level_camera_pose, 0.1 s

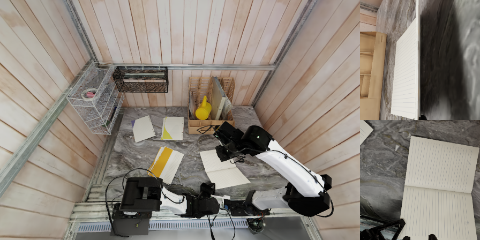R 201 614 304, -9 95 31, 94 -2 34, 17. L 185 811 217, 59 42 69, 4 84 -54, 1. Camera 884, 1 77 63, 100 -1 0
R550654326491595531594498534017 L546703304559542569504584446001

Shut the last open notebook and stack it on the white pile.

R550647325488591540596500529016 L548699304561539569509583445000
